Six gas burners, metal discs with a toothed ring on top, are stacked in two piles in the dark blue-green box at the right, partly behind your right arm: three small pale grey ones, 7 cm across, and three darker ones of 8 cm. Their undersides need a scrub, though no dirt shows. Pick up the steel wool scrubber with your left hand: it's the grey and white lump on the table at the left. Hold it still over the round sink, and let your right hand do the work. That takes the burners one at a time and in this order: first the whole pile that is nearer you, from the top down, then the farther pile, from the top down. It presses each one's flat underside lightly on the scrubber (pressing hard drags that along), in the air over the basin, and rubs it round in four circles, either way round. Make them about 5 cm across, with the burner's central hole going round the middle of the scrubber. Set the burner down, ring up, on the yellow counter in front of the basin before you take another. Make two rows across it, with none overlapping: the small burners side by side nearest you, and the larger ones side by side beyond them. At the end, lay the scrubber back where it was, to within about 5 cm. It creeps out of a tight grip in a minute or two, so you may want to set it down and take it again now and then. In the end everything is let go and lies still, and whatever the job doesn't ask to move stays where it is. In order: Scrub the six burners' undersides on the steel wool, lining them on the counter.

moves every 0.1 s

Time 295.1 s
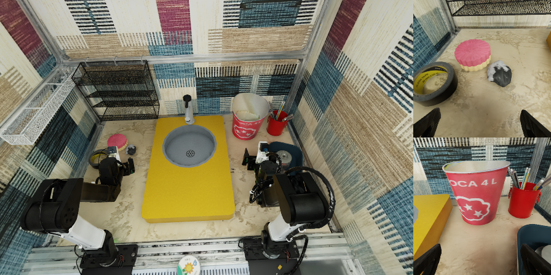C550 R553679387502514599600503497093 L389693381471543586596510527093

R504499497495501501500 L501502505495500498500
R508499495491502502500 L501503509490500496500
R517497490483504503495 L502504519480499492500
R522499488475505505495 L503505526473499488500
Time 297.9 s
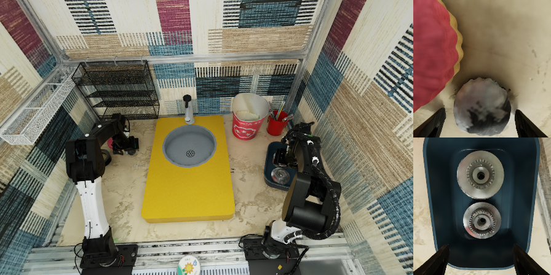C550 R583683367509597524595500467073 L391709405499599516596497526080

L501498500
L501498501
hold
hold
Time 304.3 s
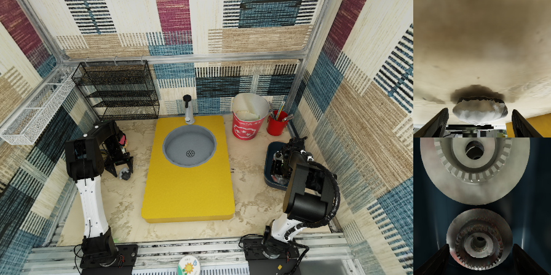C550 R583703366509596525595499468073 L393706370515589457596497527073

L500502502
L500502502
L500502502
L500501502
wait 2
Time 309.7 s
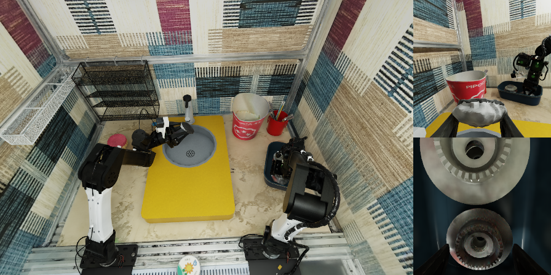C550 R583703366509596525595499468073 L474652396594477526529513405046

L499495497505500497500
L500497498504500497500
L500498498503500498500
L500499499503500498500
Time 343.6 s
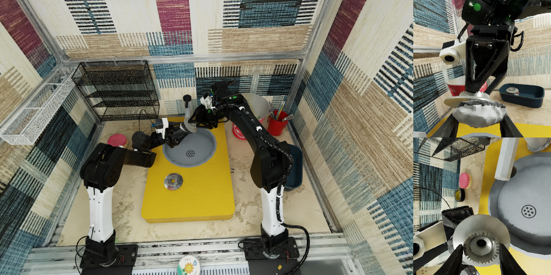C550 R481648400426564520567573516041 L474651396593473526530515406045

R483490498497498499490
R480488489496498499490
R484490479495499498490
R488493474495499498490
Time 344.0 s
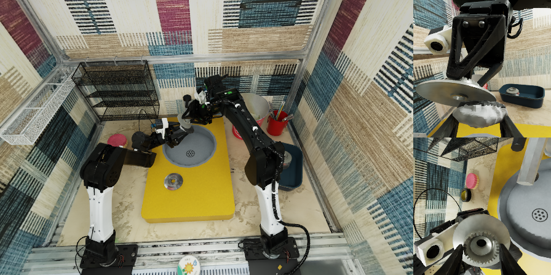C550 R475642399424563520565573519041 L474651395593473525530516406045

R497502471494500497490
R502503465495500498490
R508506463496499499490
R511510466497499499490 L500499502
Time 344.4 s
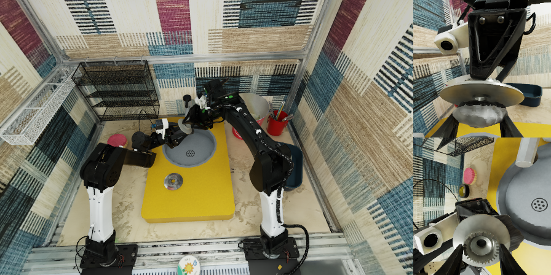C550 R477643392426565518567572516041 L474651395594474524529516406045

R514515479 L499499502
R516519490 L499499502
R516521502 L499498502
R515522508 L499498502
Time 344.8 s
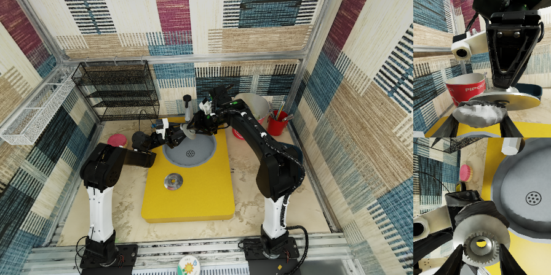C550 R482648390426565518567573514041 L474652395593474525529515406045

R509516515 L499497501
R502514520 L500498500
R495506523
R490501522
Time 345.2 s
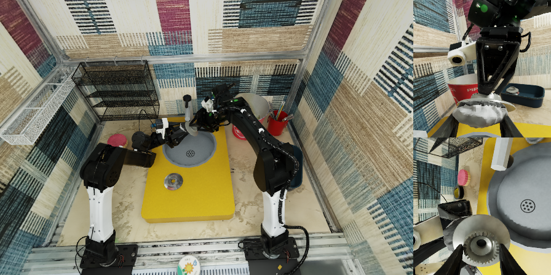C550 R482649397426564519567573515041 L474651396593474526530515406045

R485493512498497500490 L501499499
R482489504498497499490 L501499498
R482488490496498499490 L501499498
R483487482496498499490 L501499498
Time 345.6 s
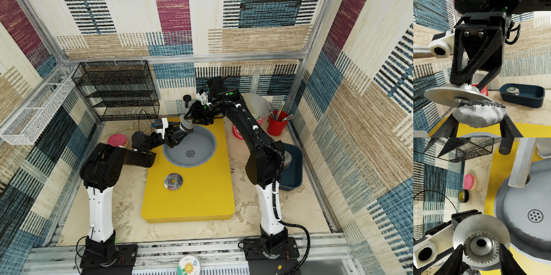C550 R477644400425563520566573518041 L474651396593474526531515406045

R489493475495499498490 L501499498
R494495471495500498490
R501499467495500498490
R506500462496499499490
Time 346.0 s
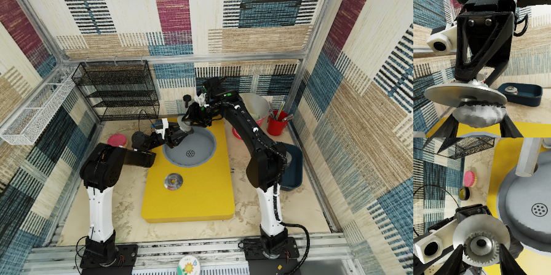C550 R476643395426564519567573516041 L474651395594474524529516406045

R510506466497499499490 L500498501
R514512474 L500498502
R516517488 L500498502
R518520497 L500498502
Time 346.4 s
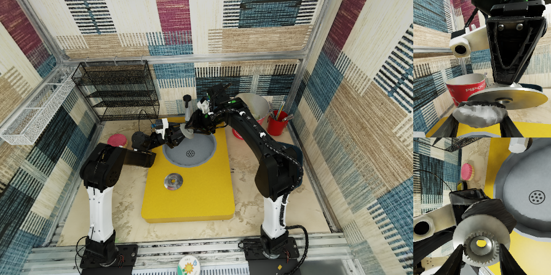C550 R480646389426565518567573514041 L474651395594474524529516406045

R516520508 L500498502
R512519513 L500498501
R503513518
R496511523
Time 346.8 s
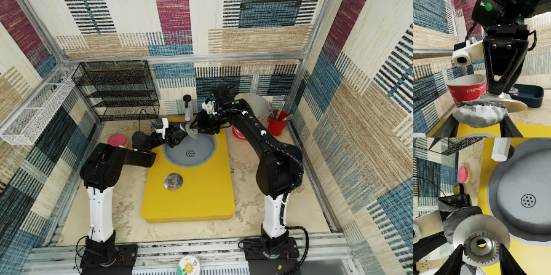C550 R483649392426565518567573514041 L474651395593474525530516406045

R489503522
R485498515498497499490
R483492505497497499490 L501501498
R481489496497497499490 L501501498
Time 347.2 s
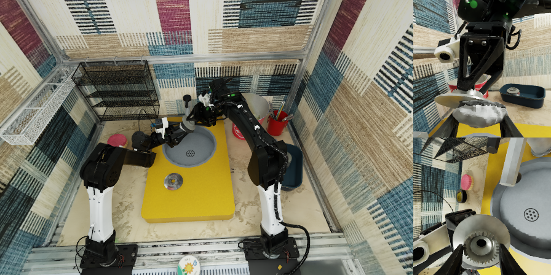C550 R479646401425563520566573517041 L474651396593473526531515406045

R483489484496498498490 L501501498
R485490477495499498490 L501501498
R492497472495500498490 L501501498
R498499468495500498490
